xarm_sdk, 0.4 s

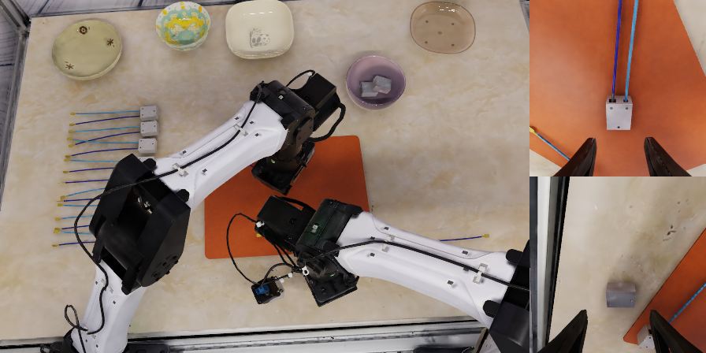R 150 -52 47, -1 -3 -100, 91 42 -3, 62. L 325 10 49, 1 -1 -100, 84 -54 2, 42. Camera 6 12 853, 37 4 -93, 1 -100 -4
right.set_servo_cartesian([150.1, -52.4, 47.0, -178.6, 1.5, 114.9])
right.set_gripper_position(556)
left.set_servo_cartesian([325.3, 10.2, 49.4, 179.1, 0.0, 57.4])
left.set_gripper_position(381)

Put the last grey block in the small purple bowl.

right.set_servo_cartesian([148.9, -50.7, 55.7, -179.9, 0.9, 115.9])
right.set_gripper_position(563)
left.set_servo_cartesian([324.1, 9.4, 43.2, 180.3, 0.1, 56.4])
left.set_gripper_position(385)
